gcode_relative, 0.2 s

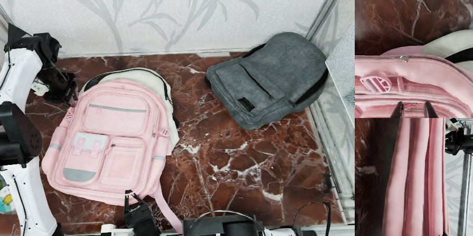R 142 114 65, 89 43 -13, 11 7 99, 41. L 452 320 106, -1 -10 -99, 98 -22 2, 20. Camera -7 -26 789, 48 0 -87, -4 -100 -2

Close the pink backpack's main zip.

T1 G91 G1 X0.0 Y0.0 Z0.0 A0.0 B0.0 C0.0 S0.6
T2 G91 G1 X-2.5 Y1.8 Z-7.1 A0.1 B0.2 C1.2 S20.7
